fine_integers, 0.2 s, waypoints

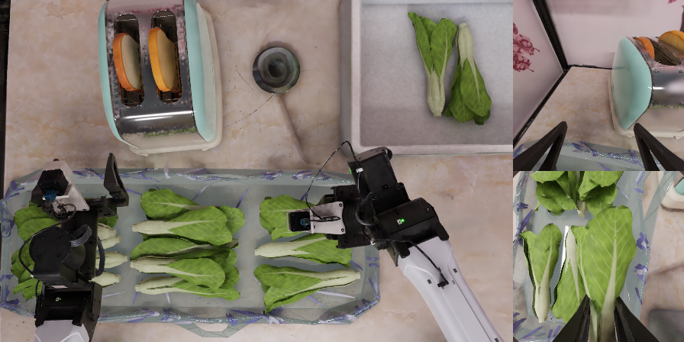R 320 -82 88, -6 49 -87, 100 8 -2, 30. L 410 328 145, 93 9 -36, 10 -99 2, 94. Camera 366 10 953, 4 3 -100, 0 -100 -3
32024,-8238,8802,-18442,-19836,-4674,2985,40976,32805,14509,-25563,-1447,-17472,9400

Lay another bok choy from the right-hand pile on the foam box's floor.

32531,-8255,8831,-18646,-19845,-4758,2457,40982,32814,14528,-25556,-1449,-17478,9400
